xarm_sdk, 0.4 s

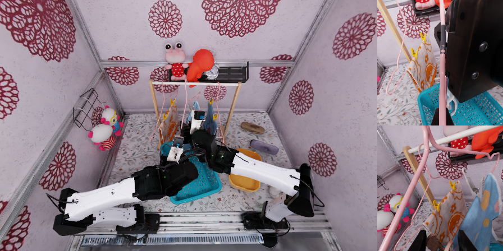R 312 73 383, 92 38 -12, 33 -89 -31, 35. L 207 109 346, 95 -7 -31, -13 -98 -17, 3. Camera -129 63 896, 64 0 -76, -1 -100 0
right.set_servo_cartesian([312.4, 72.8, 383.5, -111.4, -70.2, -47.1])
right.set_gripper_position(324)
left.set_servo_cartesian([206.8, 109.1, 346.4, -151.2, -69.5, -34.9])
left.set_gripper_position(30)

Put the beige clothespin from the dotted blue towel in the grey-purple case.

right.set_servo_cartesian([312.3, 68.6, 380.3, -111.4, -69.3, -49.4])
right.set_gripper_position(274)
left.set_servo_cartesian([206.8, 109.1, 346.2, -151.0, -69.4, -35.0])
left.set_gripper_position(0)
